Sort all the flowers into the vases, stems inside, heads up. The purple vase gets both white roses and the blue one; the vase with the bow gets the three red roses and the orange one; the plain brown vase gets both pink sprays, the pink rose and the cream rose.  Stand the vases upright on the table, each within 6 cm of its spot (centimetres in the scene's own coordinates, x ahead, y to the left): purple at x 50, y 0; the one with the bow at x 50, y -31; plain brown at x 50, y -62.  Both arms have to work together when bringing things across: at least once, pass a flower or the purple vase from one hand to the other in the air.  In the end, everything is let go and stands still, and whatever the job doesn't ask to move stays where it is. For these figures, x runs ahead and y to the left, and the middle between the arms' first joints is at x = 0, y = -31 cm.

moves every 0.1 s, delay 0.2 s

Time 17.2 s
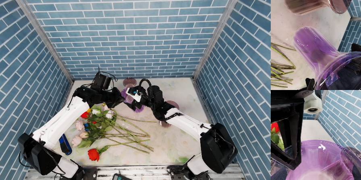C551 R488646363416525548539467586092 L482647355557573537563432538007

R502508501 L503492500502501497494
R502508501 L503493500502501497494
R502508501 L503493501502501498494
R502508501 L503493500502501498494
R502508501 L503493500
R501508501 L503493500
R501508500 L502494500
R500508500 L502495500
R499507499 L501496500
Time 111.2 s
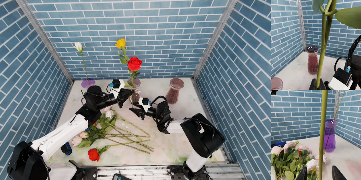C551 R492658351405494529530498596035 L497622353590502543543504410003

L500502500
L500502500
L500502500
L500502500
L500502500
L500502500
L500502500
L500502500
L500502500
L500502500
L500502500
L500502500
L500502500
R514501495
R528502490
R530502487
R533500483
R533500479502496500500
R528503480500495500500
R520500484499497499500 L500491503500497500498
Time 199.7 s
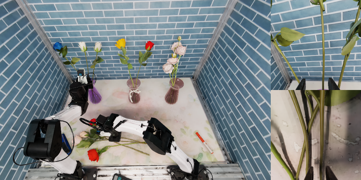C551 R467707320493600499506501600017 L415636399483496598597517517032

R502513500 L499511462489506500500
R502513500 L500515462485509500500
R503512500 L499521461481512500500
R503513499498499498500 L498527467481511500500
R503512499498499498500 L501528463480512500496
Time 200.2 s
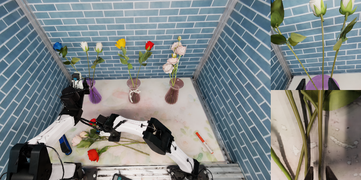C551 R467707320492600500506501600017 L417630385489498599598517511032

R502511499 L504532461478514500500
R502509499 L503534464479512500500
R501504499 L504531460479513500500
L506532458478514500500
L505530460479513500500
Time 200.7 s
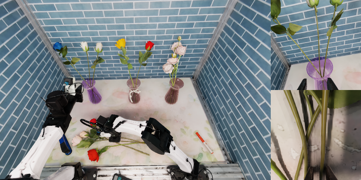C551 R467710320493600499504501600017 L416630369502516599598518495029

R500501500499501500483 L506524457481514500500
R500501500499501500483 L507518456482515500500
R500501500500501500495 L507516457483514499500
L509516455482515499500
L511518452481516498500
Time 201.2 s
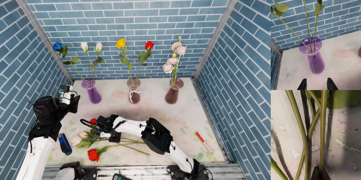C551 R467710319493600498504502600004 L416635354514535593597515479029

L511519453482515498500
L513520450482515497500
L515520448481516497500
L514518452483515497500
R500495500 L515516459485513496500
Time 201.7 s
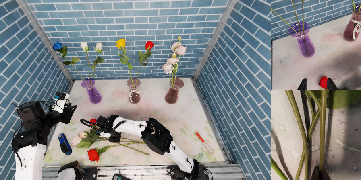C551 R467710319493600498504502600004 L416636338526550583593510465029

R501490500 L516517465487512495500
R502475499500500504497 L514515475490509495500
R503460499500500507497 L511511484493507495500
R503459499501500508497 L509508490495505495500
R502449499501500512497 L507505494496503495500
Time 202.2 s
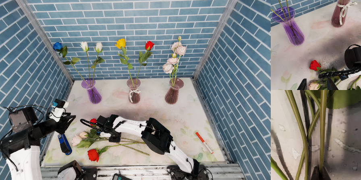C551 R467710319493600498504502600004 L418639327533559573589506455029

R499446498502499514497 L505504496497503495500
R498447498502499515497 L505504497497502496500
R495451499502499515497 L504503497498502496500
R495457499502498514497 L503502498
R495462499502498512497 L502502499
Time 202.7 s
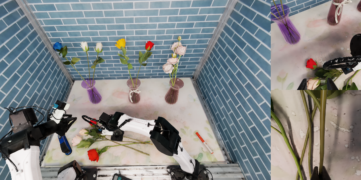C551 R471701319488599498506503600004 L420640325536561571588503452029

R495465499502498511497
R495466500502498511497
R495466500502498511497
R495466500502498511497 L499502501
R495465500502498511497 L499502501
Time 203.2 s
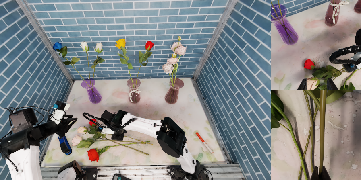C551 R471695318480598498506503600004 L421640324539560570587501451029

R495468500502498510497
R495471500502498508497
R494473500502498508497
R494475500502498507497
R494475500502498507497
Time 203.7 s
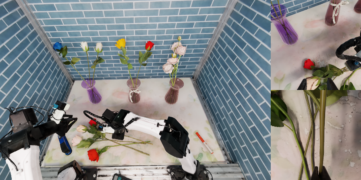C551 R471692318476597498506503600004 L421640324539560570587501451029

R495475500502498507497
R495476500502498507497
R496482500502499505497
R497491501501499503497
R498499501
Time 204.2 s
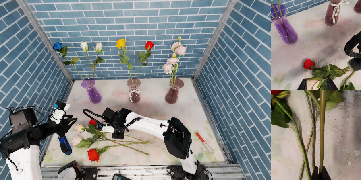C551 R471688318473596498505503600004 L421640324539560570587501451029

R498502501
R498502502
R498502502
R498502501
R499502501
R499502501
R499502500
R500503500
R500503500
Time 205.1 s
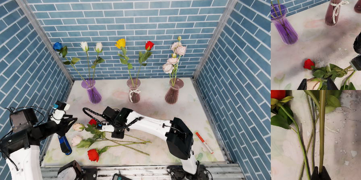C551 R470685318470595499504502600004 L421640324539560570587501451029

R501504500
R501504500
R507497507502503501497
R514490514504505502497
R527476527509509506497
R539461536513512509497
R543445541518514513497
R541437543521514515497
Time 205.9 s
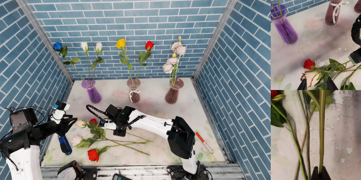C551 R474684323468595502509501600004 L421640324539560570587501451029

R539439540522513514497
R539444537522512513497
R540445535522512513497
R540444533523512513497
R540439532524512514497
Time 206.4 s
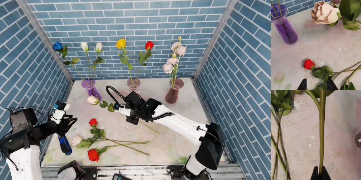C551 R490663339454584529528483594004 L421640324539560570587501451029

R539436532525512514497
R540435531525512514497
R540435530525512513497
R539435528525512513497
R539435527525512513497
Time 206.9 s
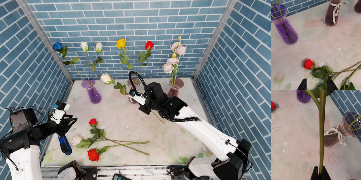C551 R506642351448565555546467582004 L421640324539560570587501451029

R539434526525511512497
R539432525525511512497
R539430524525510512497
R539425523526509513497
R539420523527509513497
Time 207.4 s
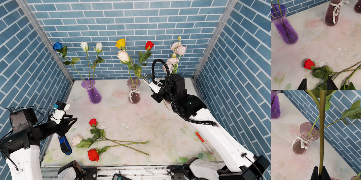C551 R523623363453544577564456564004 L421640324539560570587501451029

R525432513523505510497
R524433513523505510497
R525442515521505509497
R531443520522506510497
R532451524520507510497
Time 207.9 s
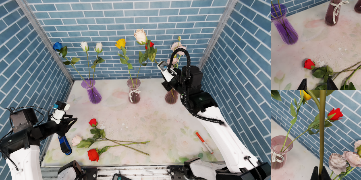C551 R537607372459523588574452547004 L421640324539560570587501451029

R528459523519505510497
R523467521517504510497
R522471519517504510497
R520479517515504510497
R519489517513504510497
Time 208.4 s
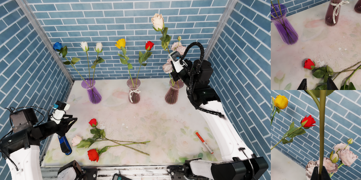C551 R549599383466507594582453533004 L421640324539560570587501451029

R518502515510504510497
R517509513508505510497
R518516511506505511497
R519519510506506512497
R516511506506505510497
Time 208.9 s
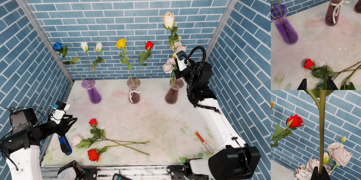C551 R556602390470499596587458526004 L421640324539560570587501451029

R516513505506506510497
R518514504506507510497
R519516503505507510497
R522522505503508509497
R522523505502509509497
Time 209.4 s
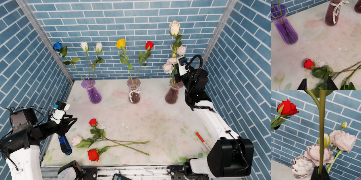C551 R561615394475499597592468523004 L421640324539560570587501451029

R521519503502509508497
R518523505501509507497
R516525507500509506497
R514524507500508505497
R511525508500508504497
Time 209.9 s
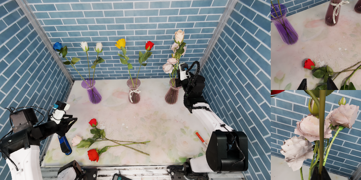C551 R567629397482504598595476519004 L421640324539560570587501451029

R509520507501508503497
R507515507502507502497
R506511505502506502497
R505506504503506502497
R504504502503505502497
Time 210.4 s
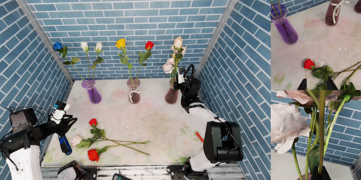C551 R569643400487511599597479515004 L421640324539560570587501451029

R503503502503505502497
R501502501503504502497
R500502501503504502497
R500502501503503502497
R500502502503503501497
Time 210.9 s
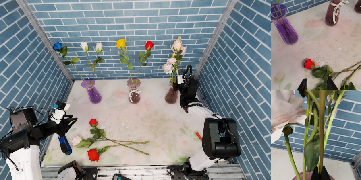C551 R570647402490514598597479513004 L421640324539560570587501451029

R501500501504503501497
R501497500504503501497
R501493499505503501497
R501493498505503501497
R501493498505503501497
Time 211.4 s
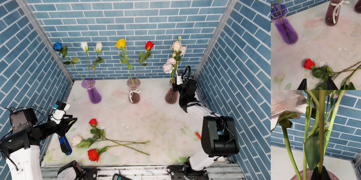C551 R570650403490516598597480513004 L421640324539560570587501451029

R500493498505503501497
R500493499504503501497
R500494499503502501497
R501494499
R501496499
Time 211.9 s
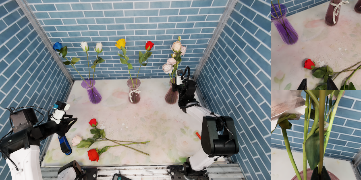C551 R570650403492514599597480511004 L421640324539560570587501451029

R500496500
R500497500
R500497500
R500498500
R500498500
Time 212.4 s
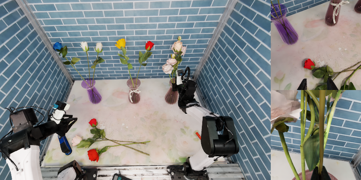C551 R570649403493512599598480509004 L421640324539560570587501451029

R500498500
R500498500
R500498500
R500498500
R500498500
R500498500
R500498500
R500498500501500500530 L497498502500499500500
R499498500501500500530 L494496504500498500500
R499498500500500500521 L488492509500496500500
L482487513501494501500
R500498492 L482484514502494502500
R500497484 L485483512503495502500
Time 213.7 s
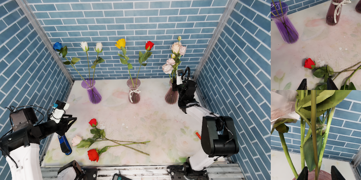C551 R570649403493512599598480509032 L419641326538561569588499453029

R498497470499499499500 L490488508502496501500
R496501459498498499500 L494488504503497502500
R495505462497498499500 L496490503503498502500
R483512468493495497500 L496490502503499502500
R472520474489492494500 L497490502503499502500
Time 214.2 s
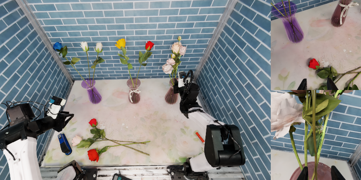C551 R570645394493509599598480509032 L415639329536562570590498456029

R468526477487491493500 L497490502503499502500
R465531479485490492500 L498492502
R464534480484489491500 L499496501
R461535481484488490500
R460536479483488489500
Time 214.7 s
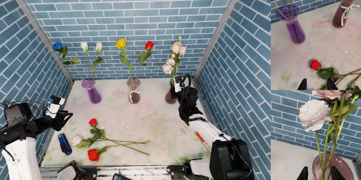C551 R560644384484514598595476519032 L414637329534561572590500457029

R461535478484488489500
R462532478484489489500
R464529479485489488495
R465527479486490488495
R466522480487490488500
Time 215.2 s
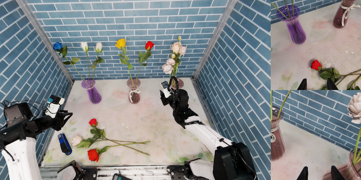C551 R544651377470529591588471538032 L414637330534561572590500457029

R466520480488490488500
R466521480487490488500
R467523481487490488500
R467527480486490487495
R467532480485490487495
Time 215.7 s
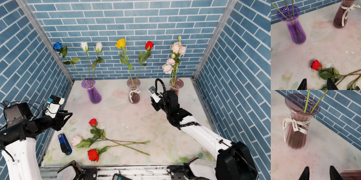C551 R528656369460543581577467556028 L414637329533561572591501458029

R467533478485490486500
R468532478486490486500
R468530477486490486500
R469530477487490486500
R469530477487490486500
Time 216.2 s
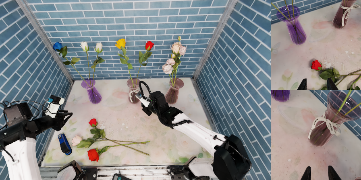C551 R510662360452558566561468572024 L414637329533561572591501458029

R469531476487489485500
R469531475487489485500
R482527481489493487500
R483527480489493487500
R481528479489492487500
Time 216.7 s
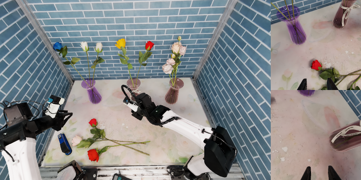C551 R495667352450569552546470584024 L414637329533561572591501458029

R472530475488489486500
R481528478490491488500
R482529477489491487500
R481529475488490487500
R472529472487488486500
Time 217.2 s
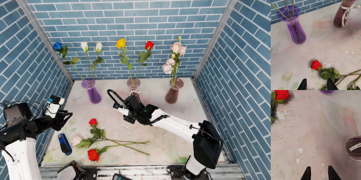C551 R484671345451577541534474590024 L414637329533561572591501458029

R481528474489490487500
R484530472488490487500
R484531471488489486500
R476532469487487486500
R483530471489489487500
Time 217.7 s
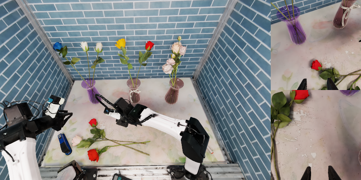C551 R473675339454583530522478595024 L414637329533561572591501458029

R487532469488489486500
R487533468488488485500
R479533466487487485500
R487532469488489486500
R493533468488489486500
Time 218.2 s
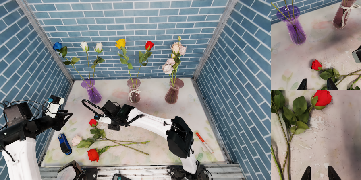C551 R460679332457588518508484598024 L414637329533561572591501458029

R499531471489490486500
R496529474490491487500
R497529473490491487500
R501529474490492487500
R505527477491493488500
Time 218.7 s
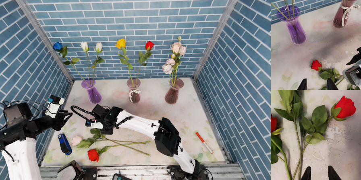C551 R452683325460591508498490599024 L414637329533561572591501458029

R508526480492494488500
R508525481492494489500
R507525482493494489500
R506525481493494489500
R507525481493494489500
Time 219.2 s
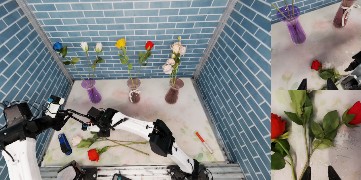C551 R447685321463593502491494599024 L414637329533561572591501458029

R509524483493495489500
R512523485493496489500
R513522487494497490500
R513522488494497490500
R513522488494497491500
